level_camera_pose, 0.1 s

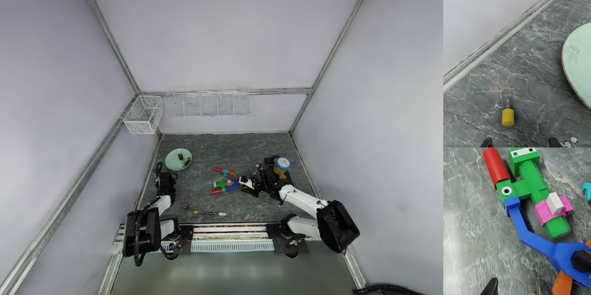R 121 808 325, -74 65 18, 24 0 97, 28. L -387 819 396, -55 51 66, 77 1 64, 37. Camera 889, -1 78 62, 100 1 0
R530702331426565518524500597028 L403705349445551566577501564037

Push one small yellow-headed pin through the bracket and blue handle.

R530702331426565518524500597030 L401708346441552561573502568037
